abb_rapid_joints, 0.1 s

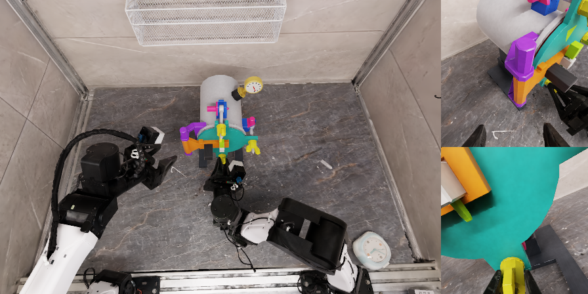R joints 61 122 49 71 62 27, 347 12 117, 100 -2 -3, -3 -91 -42, 22. L joints -11 62 50 -22 23 15, 319 166 245, 66 -56 -50, -64 -77 0, 50. Camera 33 30 838, 45 -2 -89, -4 -100 0
T_ROB_R: MoveAbsJ [61.3,122.3,49.0,70.8,62.1,27.1], vmax, fine, tool0;
T_ROB_R: g_MoveTo 21.7;
T_ROB_L: MoveAbsJ [-11.3,61.5,50.3,-21.8,23.1,15.3], vmax, fine, tool0;
T_ROB_L: g_MoveTo 50.3;

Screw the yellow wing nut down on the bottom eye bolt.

T_ROB_R: MoveAbsJ [61.2,122.5,48.8,72.3,61.6,29.2], vmax, fine, tool0;
T_ROB_R: g_MoveTo 13.5;
T_ROB_L: g_MoveTo 51.3;
